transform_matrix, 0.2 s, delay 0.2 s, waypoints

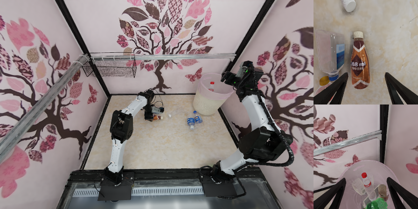R 520 -443 397, 96 -15 -22, -19 -96 -20, 87. L 415 98 89, 4 -18 -98, -100 4 -5, 80. Camera -55 59 799, 64 -1 -77, -2 -100 0
right matrix: 0.186 -0.194 0.963 0.520 -0.239 -0.960 -0.147 -0.443 0.953 -0.203 -0.225 0.397; gripper: 0.087
left matrix: -0.046 -0.998 0.039 0.415 -0.983 0.038 -0.181 0.098 0.179 -0.047 -0.983 0.089; gripper: 0.080

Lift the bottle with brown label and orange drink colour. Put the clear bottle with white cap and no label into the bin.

right matrix: 0.397 -0.402 0.825 0.442 -0.475 -0.859 -0.190 -0.331 0.786 -0.316 -0.532 0.377; gripper: 0.089
left matrix: -0.050 -0.992 0.114 0.431 -0.986 0.031 -0.161 0.105 0.156 -0.120 -0.980 0.095; gripper: 0.079
